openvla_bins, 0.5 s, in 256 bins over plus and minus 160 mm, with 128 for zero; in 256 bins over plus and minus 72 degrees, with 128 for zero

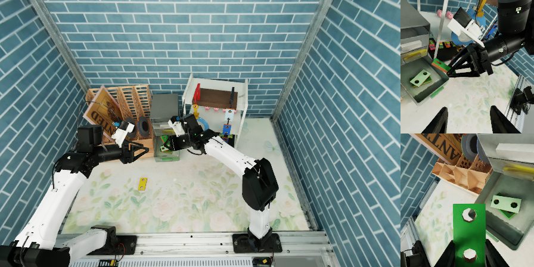R -144 49 834, -75 17 64, 63 -11 77, 34. L -225 57 711, 77 -8 64, 63 23 -74, 51. Camera 894, 1 -64 -77

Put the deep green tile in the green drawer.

107 111 180 150 154 89 77 102 132 128 153 116 133 141
